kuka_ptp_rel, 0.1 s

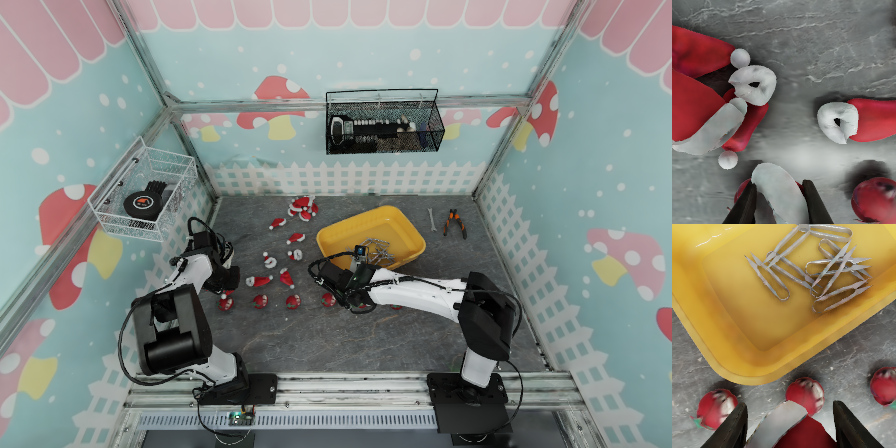R joints 61 104 75 -48 32 66, 263 -20 115, 57 -11 -82, -17 -99 2, 56. L joints 17 88 52 -41 2 14, 288 385 64, 22 2 -98, 7 -100 -1, 28. Camera -121 42 884, 63 0 -78, -1 -100 0

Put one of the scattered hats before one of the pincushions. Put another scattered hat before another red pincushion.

R: PTP_REL {A1 -0.07, A2 -2.43, A3 -3.15, A4 0.29, A5 0.15, A6 0.80}
R: GRIP(51.4)
L: PTP_REL {A1 2.00, A2 -2.62, A3 -1.79, A4 -1.14, A5 0.84, A6 3.07}
L: GRIP(23.1)
